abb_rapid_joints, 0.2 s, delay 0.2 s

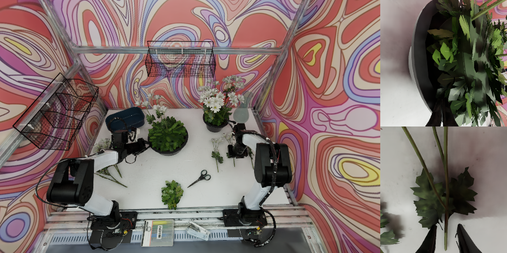R joints -1 98 59 -44 0 1, 312 -315 25, 10 -1 -99, -5 -100 0, 23. L joints -5 88 39 8 36 -33, 364 175 90, 55 -64 -54, -5 -67 74, 4. Camera -145 -34 857, 64 -2 -77, -2 -100 1
T_ROB_R: MoveAbsJ [-1.1,98.4,59.2,-44.4,0.4,1.0], vmax, fine, tool0;
T_ROB_R: g_MoveTo 22.8;
T_ROB_L: MoveAbsJ [-4.9,87.8,38.7,7.6,36.4,-32.9], vmax, fine, tool0;
T_ROB_L: g_MoveTo 3.9;

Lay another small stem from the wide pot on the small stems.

T_ROB_R: MoveAbsJ [3.5,87.8,61.6,-51.6,0.9,2.8], vmax, fine, tool0;
T_ROB_R: g_MoveTo 23.0;
T_ROB_L: MoveAbsJ [-4.9,88.5,37.9,4.1,35.2,-33.1], vmax, fine, tool0;
T_ROB_L: g_MoveTo 3.3;
